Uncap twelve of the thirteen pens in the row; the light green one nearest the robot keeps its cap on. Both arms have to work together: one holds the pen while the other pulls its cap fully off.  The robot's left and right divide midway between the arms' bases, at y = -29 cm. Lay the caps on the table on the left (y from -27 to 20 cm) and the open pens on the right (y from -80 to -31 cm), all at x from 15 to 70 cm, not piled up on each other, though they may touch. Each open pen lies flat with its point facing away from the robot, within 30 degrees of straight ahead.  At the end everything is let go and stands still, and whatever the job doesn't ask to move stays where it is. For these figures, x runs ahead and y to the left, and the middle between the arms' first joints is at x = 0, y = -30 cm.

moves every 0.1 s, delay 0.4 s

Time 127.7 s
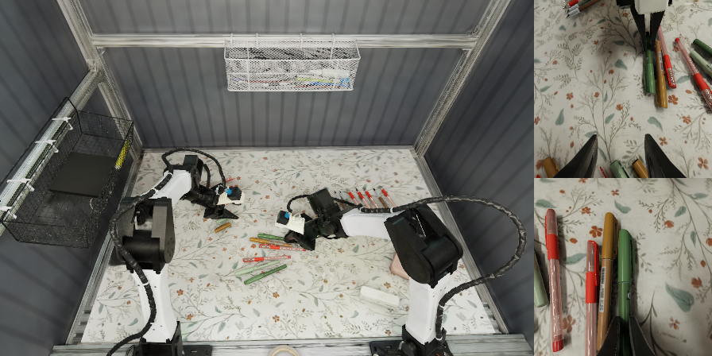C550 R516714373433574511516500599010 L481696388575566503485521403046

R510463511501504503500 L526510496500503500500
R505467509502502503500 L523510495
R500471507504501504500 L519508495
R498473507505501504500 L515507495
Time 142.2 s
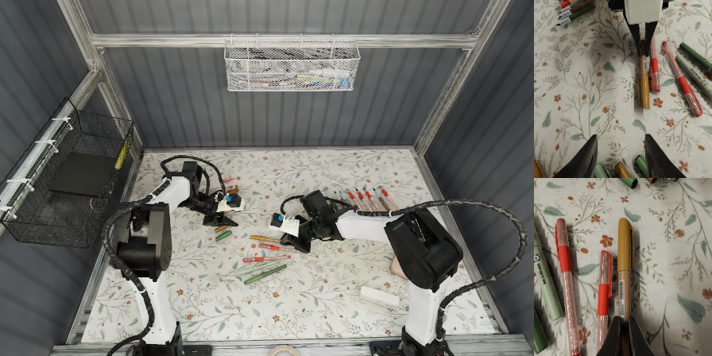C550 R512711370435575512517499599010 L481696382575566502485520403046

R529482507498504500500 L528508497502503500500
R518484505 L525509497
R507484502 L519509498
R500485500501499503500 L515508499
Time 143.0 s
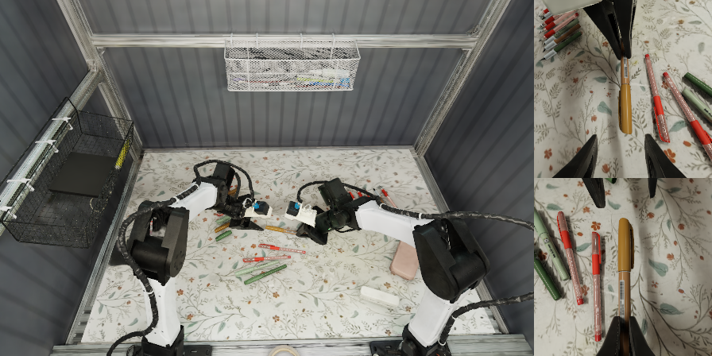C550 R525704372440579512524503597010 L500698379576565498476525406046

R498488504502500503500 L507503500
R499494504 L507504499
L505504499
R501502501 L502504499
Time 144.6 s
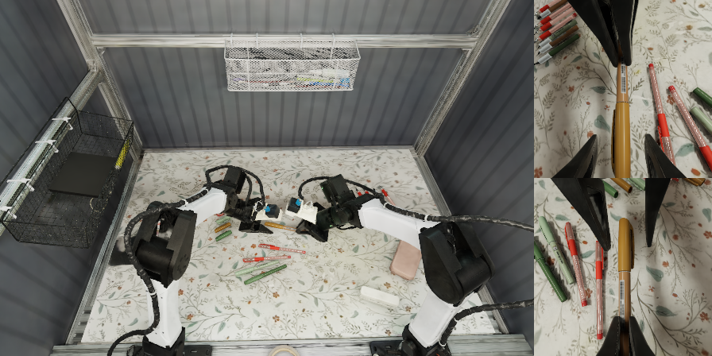C550 R524699373437576513523502597010 L505700378576565499478524405046

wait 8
R500500500501500500490 L499499500500500500460
L500499500500500500460
L500499499500500500475
L500499500500501500487
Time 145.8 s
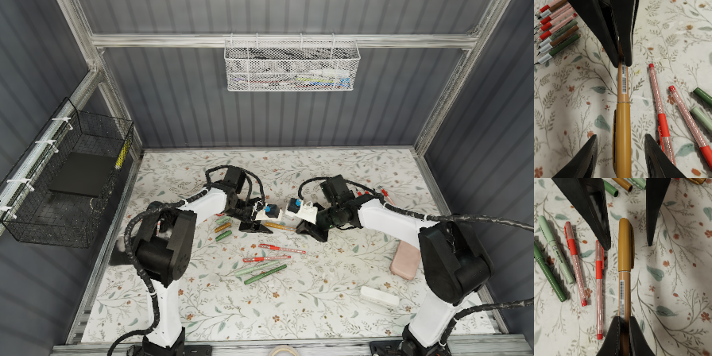C550 R524700372437576513523502597010 L505700378576565499478524405046

L500499500500500500487
L500499500500500500487
R508504498498502496491 L494500503500498502490
R515508495496503493491 L487501507500496504490
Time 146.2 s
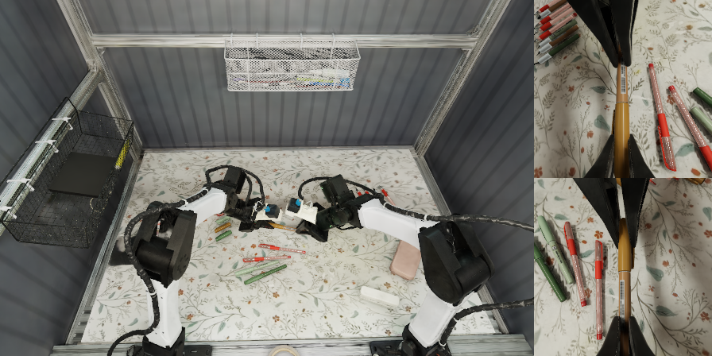C550 R524700373437576513523502597010 L505700378576565499478524405014

R522512492493505490491 L482502510501495507490
R529515490491506487491 L476503514502493509490
R535517486489507484491 L470503517502491511490
R542519485488509482491 L464504520502489513490
R550515484488509482491 L456500522503489513490
R558512481488508482491 L448496524503490512490
R560513494490516484491 L441497517501484510490
R543509507495519491491 L453495501499482502490
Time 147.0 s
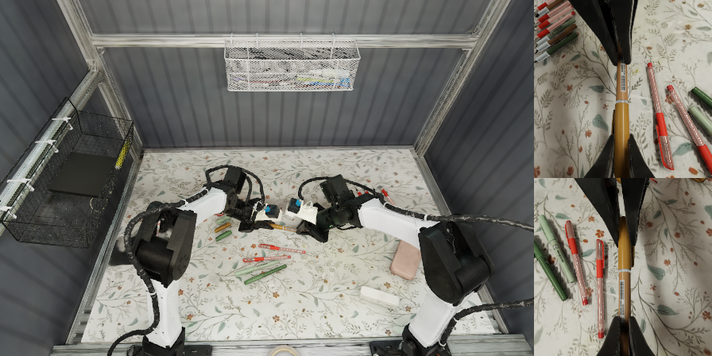C550 R524700372437577512523503597009 L505700377575566498478522405014

R527504518500522496491 L464497485496481498490
R521501527503525499491 L468501482494480495490
R520499534505528501491 L467501489495478494490
R520497538506529501491 L466501492495477493490
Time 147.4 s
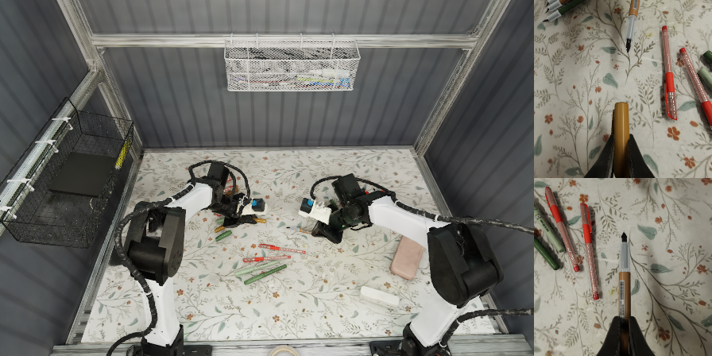C550 R539703372449585513537507593010 L488701382568573509491520402014

R520497540507530502491 L468500491496477492490
R520499540507530502491 L470499490496477492490
R521503540506530502491 L471503490496477491490
R521506540505531502491 L472507492496477491490
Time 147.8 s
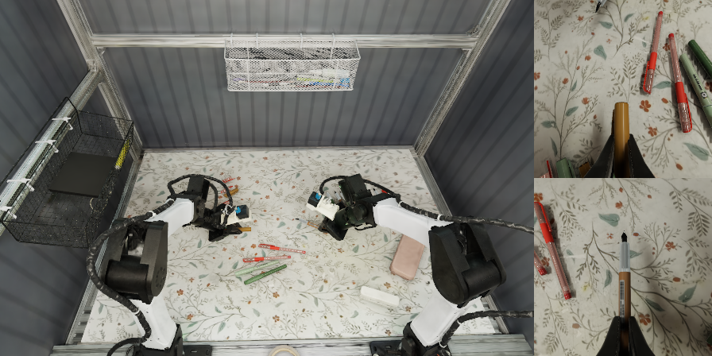C550 R544704380454585527557505582010 L476703373566573517513511401014

R521510539505531502491 L479515496497480491490
R521511539505531502491 L486520500497482492490
R519517534506530502491 L494518505500488494490
R518523529507530502491 L497514509502493495490
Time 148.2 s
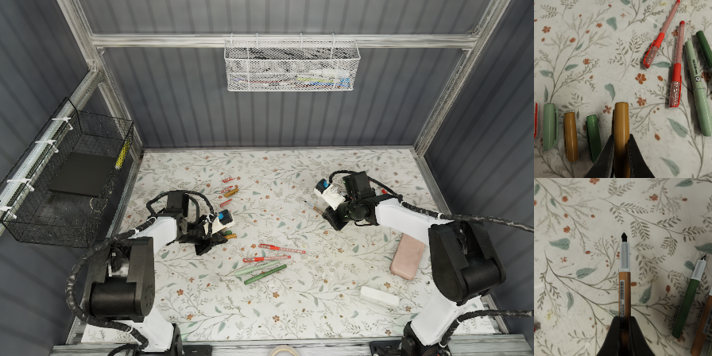C550 R549704391461581543576502564009 L466706367564571529537504407014

R514522521506522501491 L498508511503497497490
R511521513505515501491 L498505509502498497490
R506510510504509500491 L500502506502499497514
R504503507504506500491 L500502504501499497513
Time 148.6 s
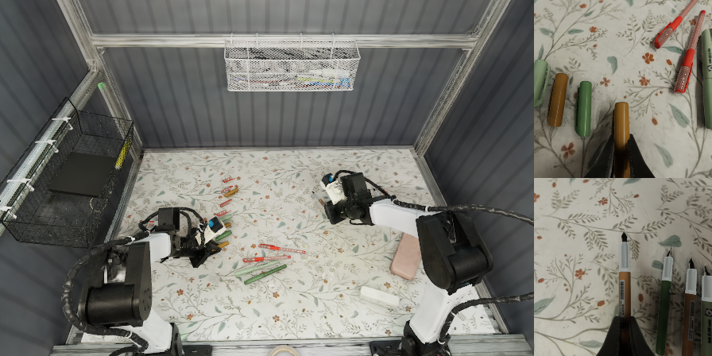C550 R553710400473579555591502542009 L462713365563570535550498414014

R503500506503504500514 L501487503501503498511
R503500504502503499510 L502473502502506498500
R503502502501503499507 L502471503502507499500
R501488498500499499500 L503468504505512499500
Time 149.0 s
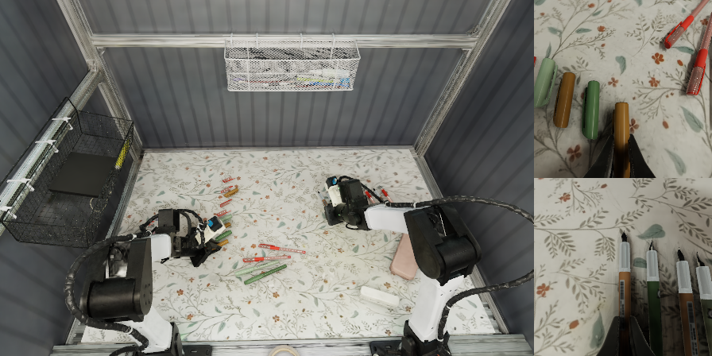C550 R556715403478578559595502533009 L462713367562569537551500414025

R498474495500495499500 L505473501506517500500
R497469493500493499500 L505480499505517500500
R489463487502486499500 L508482500505520500521
R480463482503479500500 L511484500504523500521
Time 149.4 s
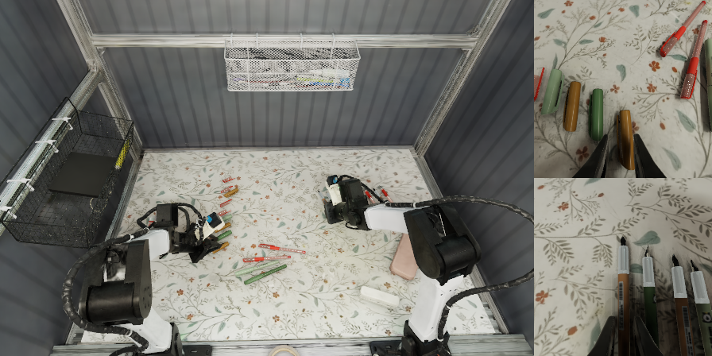C550 R556715404479577561595501531019 L462707368565568535547501412025

R473474472502473500500 L514483504505526500511
R468484464501469500500 L518483505506528500500
R467493458500468499500 L522486503506529500500
R468496456500468499500 L523488502506529500500
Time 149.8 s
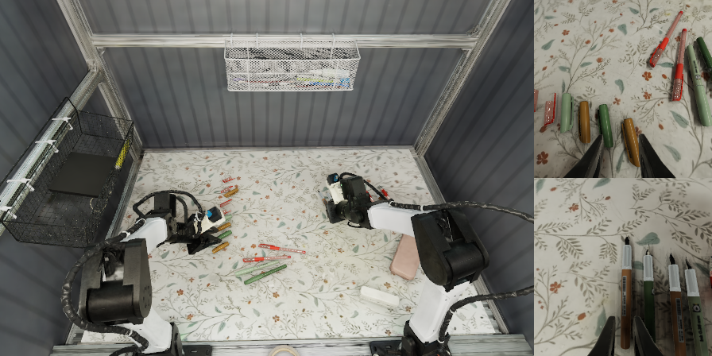C550 R555708401475577559592500538019 L463701370569567528531507405046

R468495458501468499500 L517493497503521500500
R468493458502468500500 L510496494501513499500
R468492458502467500500 L505499491498507498500
R468493457501467500500 L504499494498504498500
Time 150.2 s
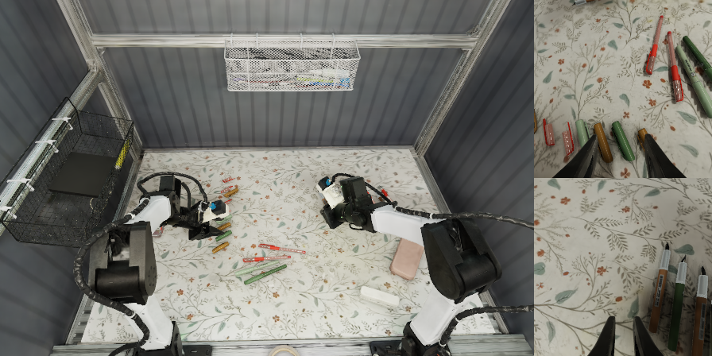C550 R546706391461577551579500562019 L468696376573567515505517402046

R469494457501468501500 L503498496498503498500
R471495457501469501500 L503498498498502498500
R479495466501476501500 L503498499
R483498470500478501500 L502499499
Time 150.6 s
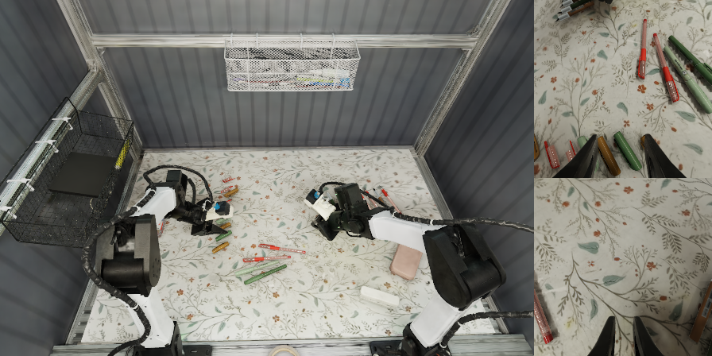C550 R537706381449577538558498581019 L470695375574567509495519402046

R485500473500480501500
R486501473500481501500
R486503475499483501500
R491503480498487501500
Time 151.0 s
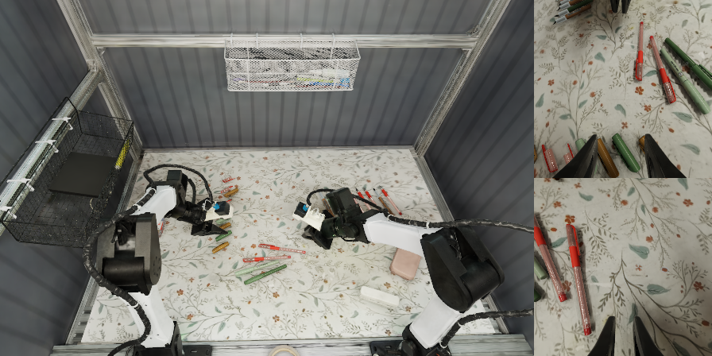C550 R529706373441577526538497593019 L470695374575566507494518402046

R494507483498490500500
R496509485497492500500
R496511486497493500500
R496512486497493501500
